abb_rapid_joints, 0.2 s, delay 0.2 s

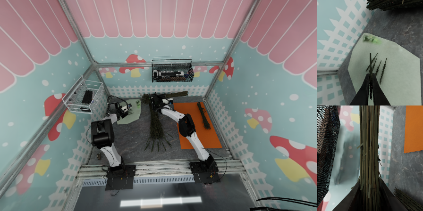R joints 40 144 129 -13 70 103, 567 -48 200, 82 -54 -17, -28 -12 -95, 38. L joints 10 107 65 0 24 61, 493 323 95, 74 -28 -61, -64 -57 -51, 6. Camera -126 55 884, 65 -4 -76, -5 -100 2
T_ROB_R: MoveAbsJ [39.5,144.4,129.1,-13.3,69.5,102.7], vmax, fine, tool0;
T_ROB_R: g_MoveTo 37.5;
T_ROB_L: MoveAbsJ [9.6,107.2,64.9,0.1,24.1,60.9], vmax, fine, tool0;
T_ROB_L: g_MoveTo 5.7;

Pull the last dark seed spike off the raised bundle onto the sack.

T_ROB_R: MoveAbsJ [40.0,144.0,127.9,-12.6,69.1,102.1], vmax, fine, tool0;
T_ROB_R: g_MoveTo 0.0;
T_ROB_L: MoveAbsJ [12.8,110.8,68.3,-2.8,27.5,63.5], vmax, fine, tool0;
T_ROB_L: g_MoveTo 0.0;
